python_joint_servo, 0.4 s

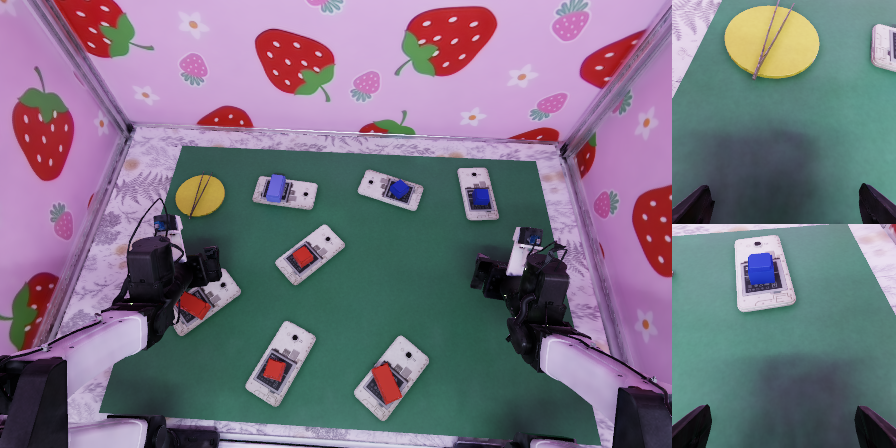R joints -2 83 24 21 2 3, 359 -326 61, 80 -9 -59, -12 -99 -1, 92. L joints 1 83 26 17 -2 -8, 356 312 51, 76 4 -65, 13 -99 9, 92. Camera 26 -3 805, 48 2 -88, 4 -100 0
right.servo_j([-0.029, 1.443, 0.418, 0.375, 0.043, 0.046])
right.gripper.move(0.092)
left.servo_j([0.017, 1.454, 0.449, 0.303, -0.043, -0.145])
left.gripper.move(0.092)

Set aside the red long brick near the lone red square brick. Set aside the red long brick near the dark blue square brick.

right.servo_j([0.203, 1.086, 0.645, -0.639, -0.056, 0.147])
right.gripper.move(0.056)
left.servo_j([0.005, 1.349, 0.790, -0.628, -0.023, -0.660])
left.gripper.move(0.056)
